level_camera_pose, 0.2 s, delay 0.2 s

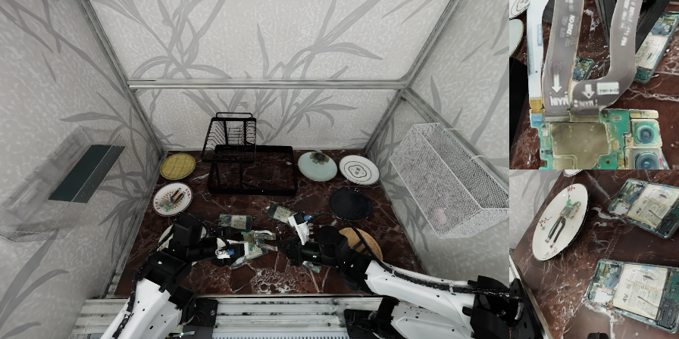R 79 662 225, -85 40 33, 52 66 54, 0. L -42 616 219, 81 49 33, 7 48 -87, 60. Camera 795, 0 77 64, 100 0 0
R520666306415540533552566554000 L490654305581549533507548413060

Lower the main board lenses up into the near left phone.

R514680313428549548563518576000 L477669304553581524527510404053
